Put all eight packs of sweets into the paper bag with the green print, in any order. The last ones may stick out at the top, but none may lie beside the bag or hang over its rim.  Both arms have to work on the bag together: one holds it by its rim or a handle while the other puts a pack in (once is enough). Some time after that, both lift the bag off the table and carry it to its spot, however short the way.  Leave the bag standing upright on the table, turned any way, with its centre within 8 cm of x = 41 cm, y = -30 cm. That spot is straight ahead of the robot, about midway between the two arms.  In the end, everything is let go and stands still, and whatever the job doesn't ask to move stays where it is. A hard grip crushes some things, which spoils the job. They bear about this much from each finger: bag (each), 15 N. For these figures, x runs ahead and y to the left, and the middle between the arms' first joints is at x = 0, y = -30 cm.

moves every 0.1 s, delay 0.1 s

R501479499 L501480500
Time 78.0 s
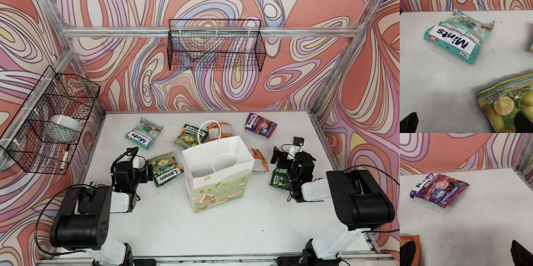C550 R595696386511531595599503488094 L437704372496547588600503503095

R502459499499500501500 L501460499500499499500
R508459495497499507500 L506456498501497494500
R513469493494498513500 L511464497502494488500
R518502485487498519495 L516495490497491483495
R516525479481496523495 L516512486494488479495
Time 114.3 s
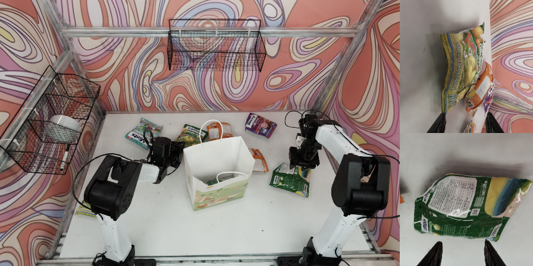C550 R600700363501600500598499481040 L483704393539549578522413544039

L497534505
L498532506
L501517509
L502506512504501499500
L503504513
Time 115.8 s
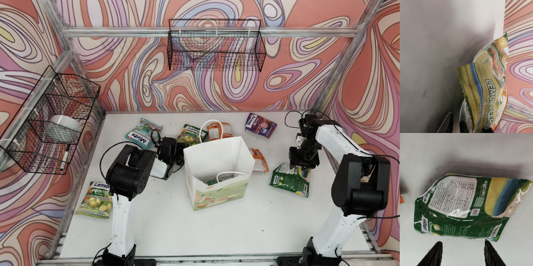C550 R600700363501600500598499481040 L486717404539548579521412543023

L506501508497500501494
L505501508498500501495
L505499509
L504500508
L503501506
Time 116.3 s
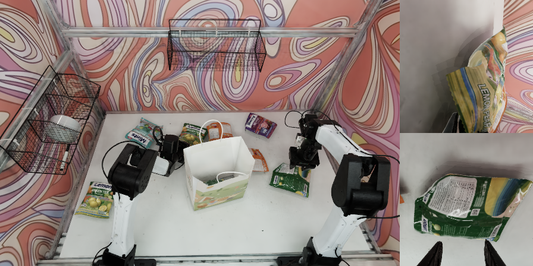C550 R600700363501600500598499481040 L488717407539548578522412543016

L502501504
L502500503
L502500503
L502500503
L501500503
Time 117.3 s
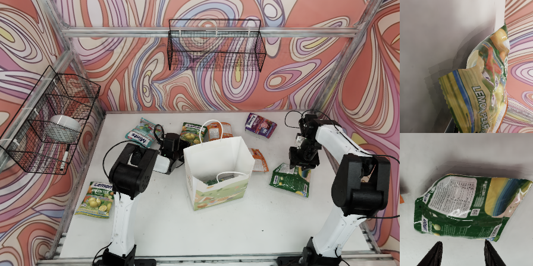C550 R600700363501600500598499481040 L489717409539550578522413544012

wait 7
L500490500
L500479500
L500459500
L500439500
L501420501
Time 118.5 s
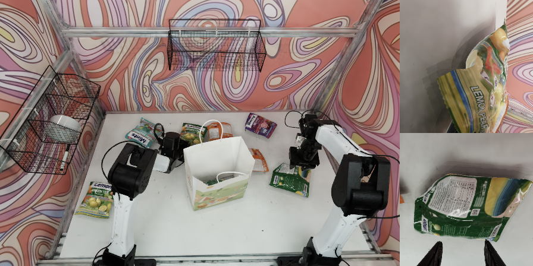C550 R600700363501600500598499481040 L488716408538553576523415548011

L502426506505500498500
L502421507507501498500
L501444504505501498500
L501461500503501499500
L501469501504501499500
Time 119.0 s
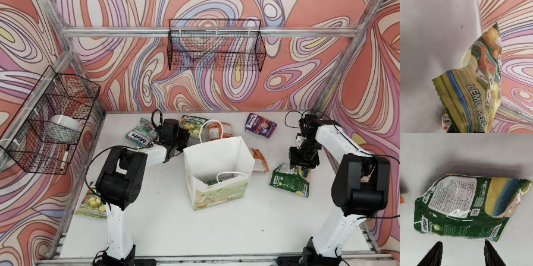C550 R600700363501600500598499481040 L488699408538554575523416549011

L501471502505501498500
L502467504507501498500
L502465506509501497500
L502466506509501497500
L502471506508500498500
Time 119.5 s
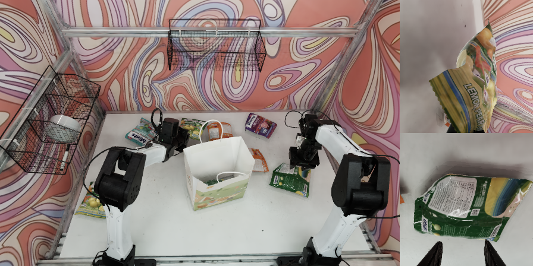C550 R600700363501600500598499481040 L488697407538555574524417550011

L502482505506500498500
L501492504503500499500
L500501501
L500503500
L500503500
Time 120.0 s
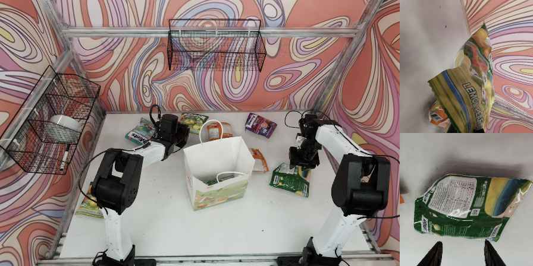C550 R600700363501600500598499481040 L489691409539550577522414545011

L500503500
L499504500
L499504500
L500504500
L500504499
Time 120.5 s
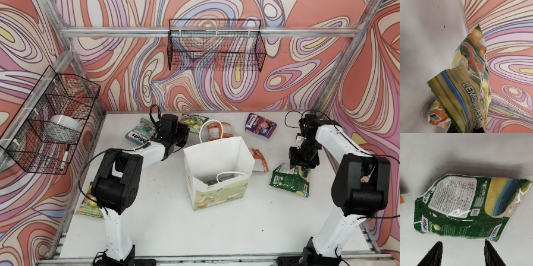C550 R600700363501600500598499481040 L489690409539550578522413545011

L500504499
L500504499
L500504499
L500504499
L499504500
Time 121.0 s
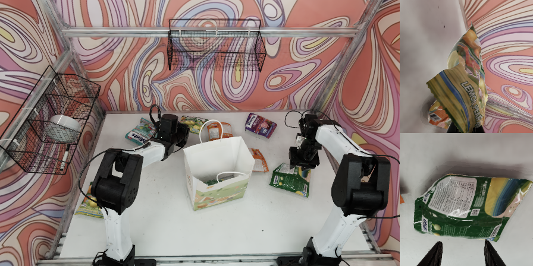C550 R600700363501600500598499481040 L489690409539550578522413545011

L499504499
L500504499
L500504499
L500504499
L499504500
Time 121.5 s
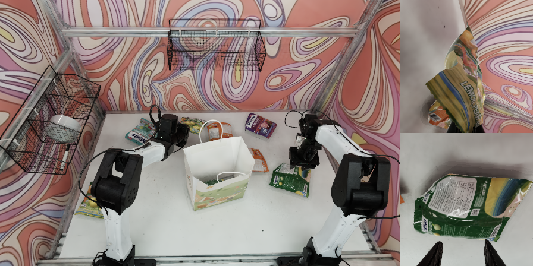C550 R600700363501600500598499481040 L489690409539550578522413545011

L500504499
L500503499
L500503499
L500503500
L500503500
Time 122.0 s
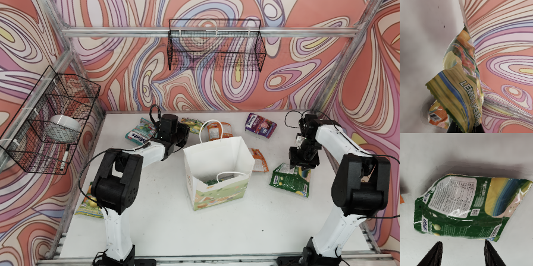C550 R600700363501600500598499481040 L489690409539550578522413545011

L500503500
L500503500
L500502499
hold
hold
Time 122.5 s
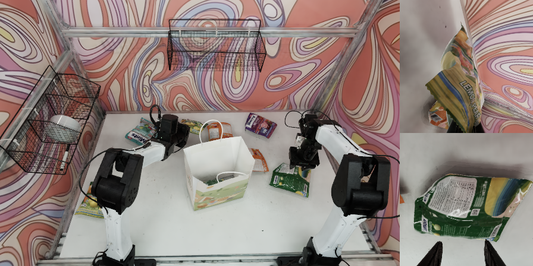C550 R600700363501600500598499481040 L489691409539550578522413545011

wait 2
R498514500 L492489493501504504500
R496529501 L485478487502509508500
R495538500 L483470483502511510500
R496537499 L478456480504513512500
R496528502 L479448478506515513500
R497520503 L483452476505515512500
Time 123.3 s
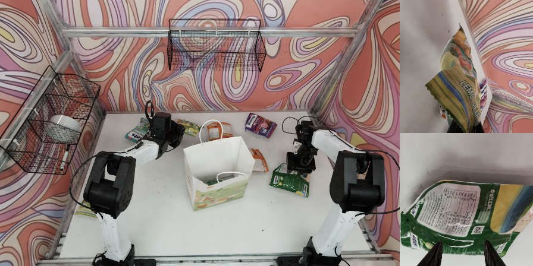C550 R600709363501600499598499481040 L483686406540553574534416542011

R497515502501503500500 L483454475505516513500
R497514499500507500500 L483455474504517513500
R497513499500508500500 L484455475505516513500
R496512498499512500500 L483451474506516513500
R497511497499516500500 L484450471506517513500
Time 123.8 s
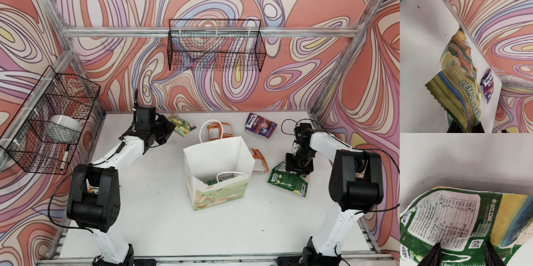C550 R600712364501600501597499475040 L474674399543557570552421532011

R496510496498517500500 L485453470505516512500
R496510496498519501500 L484453468506517512500
R496509495498519501500 L485455465506517512500
R497509496498519501500 L486457465505517512500
R497509495498519500500 L487457463506517512500
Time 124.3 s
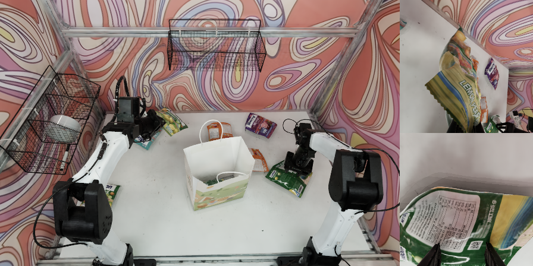C550 R600713365501600501590499456040 L466660391545559567567428517011

R497509495498520500500 L488456461506517512500
R497509495498519501500 L489459460506517511500
R496509494498520501500 L490458458506517511500
R496509494498521501500 L491458456507518511500
R496509494497520501500 L494462457506517511500
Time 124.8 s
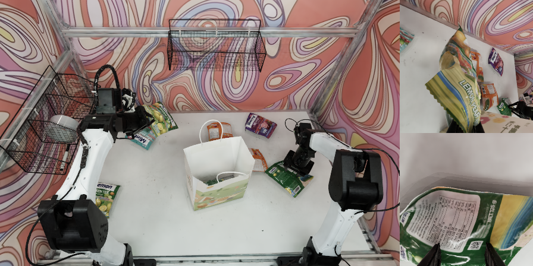C550 R600713365501600502578500437040 L459647382547561564579439501011

R496509493497520501500 L496462454506518511500
R497509493497521501500 L498462452506518511500
R497509493497519501500 L499466454506517509500
R497494493497514500500 L503464449507519510500
R497480493497508500500 L506462445508521511500
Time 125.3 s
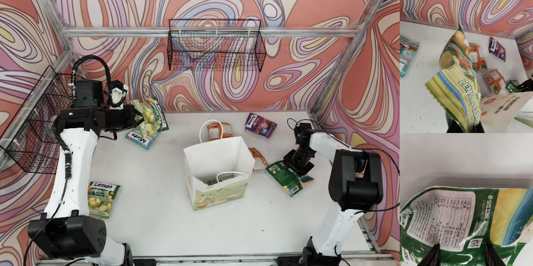C550 R600713365501600502562501421040 L454634372548562562586452482011

R498467493497504500500 L514460443509524511500
R498456495 L521461441509525510500
R503462491504501505500 L530468442507526509500
R508471485509500509500 L535474445506526508500
R507482483508500509500 L531484456503521505500
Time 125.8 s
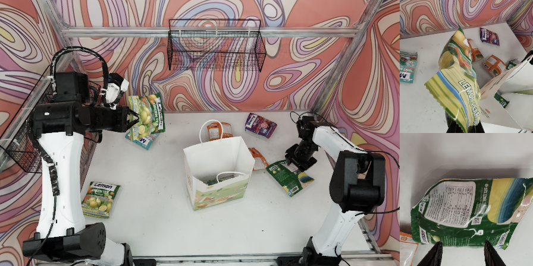C550 R600703365499600503558503418040 L457620359552561559585471456011

R510490484510499512500 L533488460502520504500
R508495489514497514500 L536489464502521504500
R504497491513496512500 L531489469502517503500
R506494493516496512500 L532491474503517504500
R506492497520495513500 L535497479502518505500
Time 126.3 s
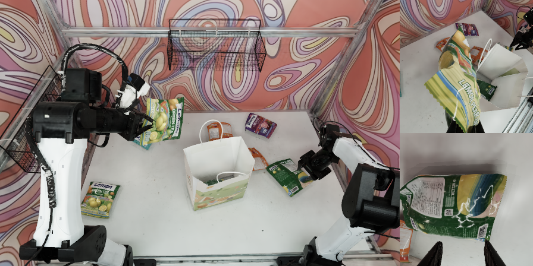C550 R606702358485598512553518417040 L470613348562561550572482434011

R502494497517495511500 L530500484501515505500
R503494495518496511500 L532501488501515506500
R502493496520495511500 L533503492502514508500
R500493496519495511500 L531503493502513507500
R502492495521496511500 L533506494502513508500
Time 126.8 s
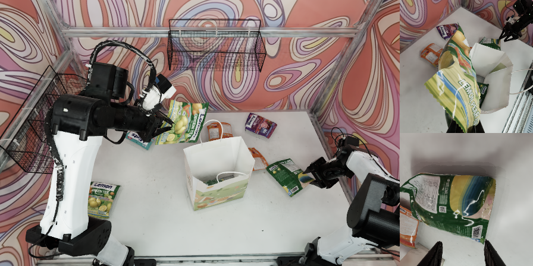C550 R610702353472592528550539422040 L485612346567562539557490418011

R501492495523496511500 L532507496503512508500
R499493495520496510500 L527505497503510507500
R499492495521497509500 L526507497503511507500
R498491498521496508500 L522506499503509506500
R496492496520496508500 L521506498503509506500
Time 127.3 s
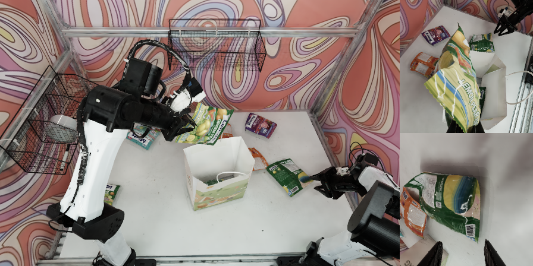C550 R613703349462581544542558430040 L499615347568566532543499410011

R496491498518497506500 L516506495501507505500
R496491497520497507500 L507504494500504504500
R495491495521498507500 L499502493499502503500
R496491494521498507500 L496501491
R495490497517498505500 L496501491
